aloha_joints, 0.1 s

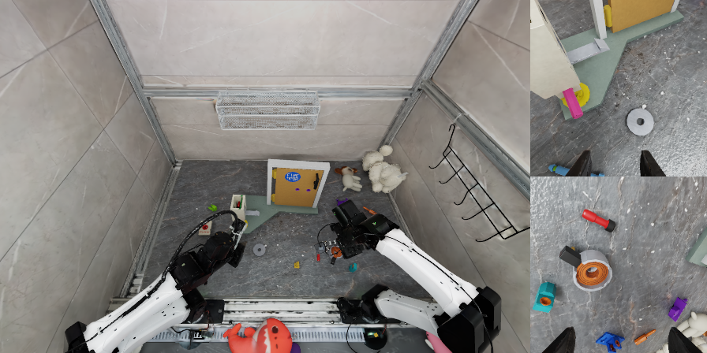R joints 30 64 52 -63 8 -80, 205 -218 146, 30 0 -95, 90 32 29, 72. L joints -46 39 30 -33 -12 -7, 194 151 161, 65 -39 -65, -54 -84 -3, 36. Camera -120 63 901, 64 0 -77, 0 -100 0
[-0.797, 0.679, 0.524, -0.569, -0.202, -0.119, 0.39, 0.525, 1.120, 0.916, -1.094, 0.147, -1.400, 0.77]

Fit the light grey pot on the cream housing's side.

[-0.486, 0.685, 0.567, -0.638, 0.151, 0.158, 0.40, 0.566, 1.178, 0.898, -1.113, 0.196, -1.488, 0.78]
